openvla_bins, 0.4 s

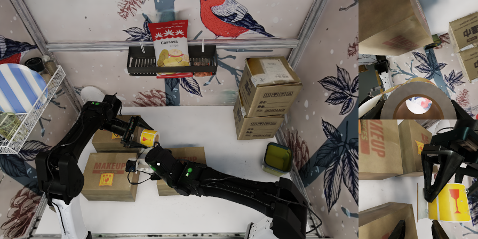R -101 136 756, -48 -19 86, 12 -98 -15, 30. L -127 72 809, 88 38 29, 26 -89 37, 67. Camera 909, -1 -65 -76

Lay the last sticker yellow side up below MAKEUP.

123 127 141 128 131 128 83 128 128 128 128 128 128 157
